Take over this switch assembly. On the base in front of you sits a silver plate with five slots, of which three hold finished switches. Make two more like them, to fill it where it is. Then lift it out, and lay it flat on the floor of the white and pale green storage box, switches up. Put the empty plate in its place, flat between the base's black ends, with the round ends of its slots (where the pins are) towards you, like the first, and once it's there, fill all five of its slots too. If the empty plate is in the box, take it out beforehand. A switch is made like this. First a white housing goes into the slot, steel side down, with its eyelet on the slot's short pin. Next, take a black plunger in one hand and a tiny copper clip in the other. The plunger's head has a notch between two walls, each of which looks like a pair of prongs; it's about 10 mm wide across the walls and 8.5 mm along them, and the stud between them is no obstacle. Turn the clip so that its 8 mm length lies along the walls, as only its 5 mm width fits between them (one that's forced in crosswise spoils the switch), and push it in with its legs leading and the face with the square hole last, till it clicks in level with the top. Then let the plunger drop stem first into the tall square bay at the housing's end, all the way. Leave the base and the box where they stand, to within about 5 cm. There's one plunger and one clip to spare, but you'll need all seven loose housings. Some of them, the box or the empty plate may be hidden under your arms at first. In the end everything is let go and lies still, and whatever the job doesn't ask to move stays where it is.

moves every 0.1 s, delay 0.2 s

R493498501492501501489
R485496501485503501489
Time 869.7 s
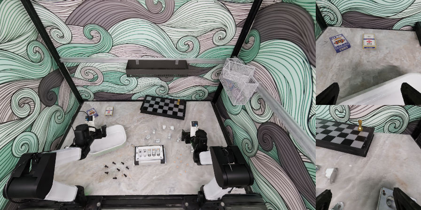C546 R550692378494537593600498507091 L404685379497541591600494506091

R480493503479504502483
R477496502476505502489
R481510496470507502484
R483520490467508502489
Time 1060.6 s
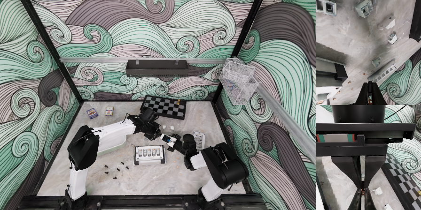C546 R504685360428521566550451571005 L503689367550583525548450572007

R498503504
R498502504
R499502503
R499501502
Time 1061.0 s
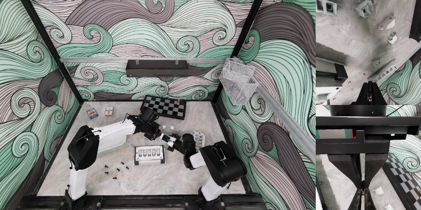C546 R504686361428522566550451571005 L503689367550583525547450572007

R499501502
R499501502
R499501502
hold
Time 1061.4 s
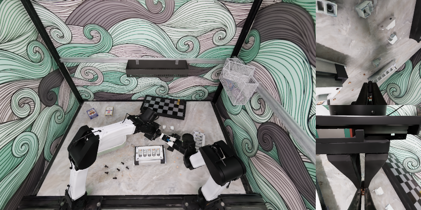C546 R504686361428521566550451571005 L503689367550583525547450572007

hold
hold
hold
hold
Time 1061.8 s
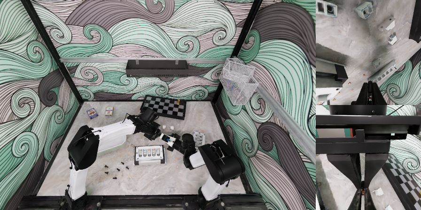C546 R504686361427521566550451571005 L503689367550583526547450572007

hold
R499501502
R499502502
R499503502
R499502501
R500503501
R500503501
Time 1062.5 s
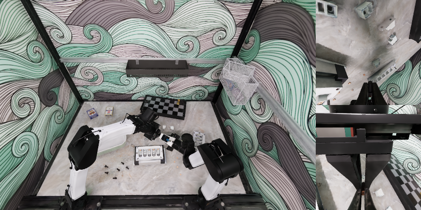C546 R503687362427520565550450571005 L502689367550583525547450572007

R500503501
R500503501 L502499499
R500503501 L502500499
R500503501 L502500499
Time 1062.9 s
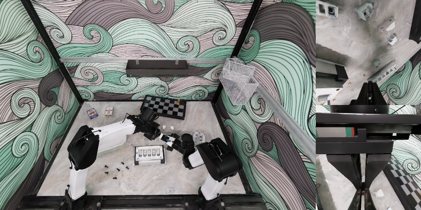C546 R503687362427520565550450571005 L502690367549583526547450572007

R500503501 L502499499
R499505502 L502499498
R498506503 L502499498
R498508504 L503499498
R498509504 L504499497
R500508503 L505498496
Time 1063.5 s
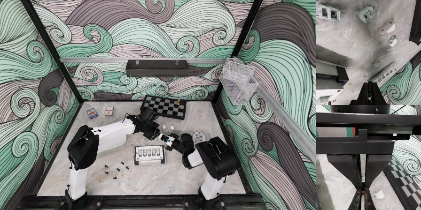C546 R502687363427519565550450571005 L501690368548584526547450573007

R501508502498502499495 L506498495500502497494
R502507501497502499495 L507497495500503497494
R502507501497502499495 L507497495500503497494
R502505501498502499495 L507495495500503497494
